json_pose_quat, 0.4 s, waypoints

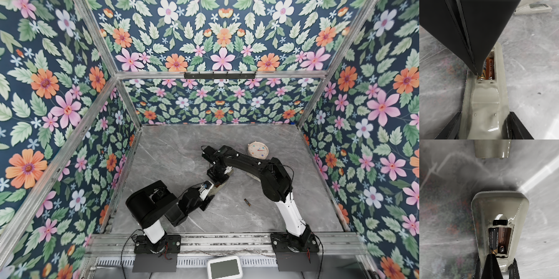R 277 39 42, -12 13 -98, -72 -69 0, 0. L 231 74 15, 60 -61 -52, -71 -70 0, 49. Camera -127 73 901, 64 0 -77, -1 -100 0
{"right": {"position": [0.277, 0.039, 0.042], "rotation": [0.036, -0.917, 0.390, 0.080], "gripper": 0.000}, "left": {"position": [0.231, 0.074, 0.015], "rotation": [0.191, 0.804, -0.336, 0.451], "gripper": 0.049}}

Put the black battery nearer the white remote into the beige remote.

{"right": {"position": [0.281, 0.030, 0.026], "rotation": [0.015, -0.915, 0.397, 0.067]}, "left": {"gripper": 0.006}}
